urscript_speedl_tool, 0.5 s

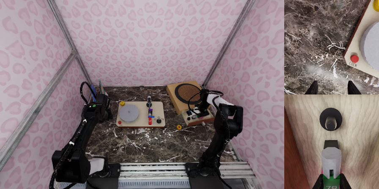R 445 839 487, 7 100 2, -21 0 98, 22. L -250 713 394, -10 94 33, 91 -4 40, 42. Camera 888, -1 76 65, 100 1 0

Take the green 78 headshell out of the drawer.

speedl(in_tool([0.000, 0.000, 0.000, 0.00, 0.00, 0.00]), a=5) # right
rq_move(203) # right
speedl(in_tool([-0.018, 0.004, -0.006, 0.00, -0.05, -0.01]), a=5) # left
rq_move(139) # left
